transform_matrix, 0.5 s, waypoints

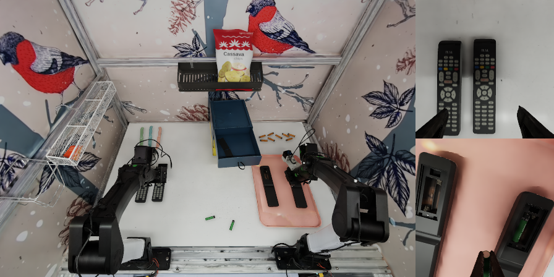R 315 -327 61, 27 8 -96, 29 -96 0, 9. L 309 297 109, 45 0 -89, 0 -100 0, 80. Camera -116 53 880, 64 1 -77, 0 -100 -1
right matrix: 0.917 0.292 0.272 0.315 0.281 -0.957 0.079 -0.327 0.283 0.004 -0.959 0.061; gripper: 0.009
left matrix: 0.894 -0.002 0.448 0.309 -0.003 -1.000 0.002 0.297 0.448 -0.003 -0.894 0.109; gripper: 0.080

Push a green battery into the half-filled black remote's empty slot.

right matrix: 0.937 0.062 0.344 0.360 0.060 -0.998 0.017 -0.359 0.344 0.005 -0.939 0.072; gripper: 0.000
left matrix: 0.895 -0.004 0.447 0.309 -0.004 -1.000 0.000 0.297 0.447 -0.002 -0.895 0.109
